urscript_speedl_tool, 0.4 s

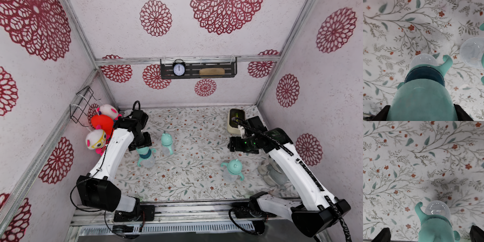R 264 655 378, -15 91 38, 98 18 -2, 82. L -223 687 411, -7 97 22, 96 0 29, 64. Camera 895, -1 76 64, 100 2 0

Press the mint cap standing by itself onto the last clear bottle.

speedl(in_tool([0.000, 0.000, 0.000, 0.00, 0.00, 0.00]), a=5) # right
rq_move(31) # right
speedl(in_tool([-0.026, -0.005, 0.069, 0.03, -0.04, 0.00]), a=5) # left
rq_move(109) # left
